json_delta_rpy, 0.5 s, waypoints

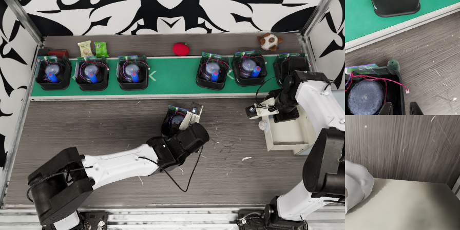R 339 -354 84, 11 -6 -99, 98 17 10, 41. L 291 -69 94, 69 -29 -66, -41 -91 -2, 17. Camera -17 -20 881, 41 2 -91, -1 -100 -2

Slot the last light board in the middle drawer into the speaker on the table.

{"right": {"position": {"x": 0.5, "y": -0.4, "z": -9.7}, "rotation": {"roll": 0.0, "pitch": 0.0, "yaw": -0.1}, "grip": 0.50}, "left": {"position": {"x": 0.2, "y": 0.2, "z": 0.1}, "rotation": {"roll": 0.0, "pitch": -0.1, "yaw": 0.1}, "grip": 0.20}}
